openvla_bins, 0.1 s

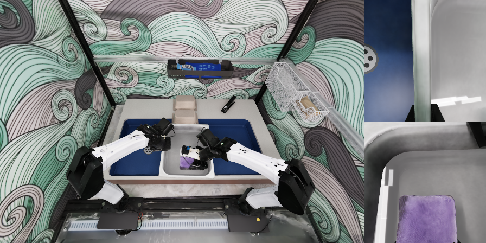R 44 212 762, -59 50 63, 5 -76 65, 53. L -99 140 816, 13 35 93, 99 -7 -11, 13. Camera 857, 2 -63 -77

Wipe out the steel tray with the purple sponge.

128 128 128 128 128 128 33 128 128 128 128 128 128 0
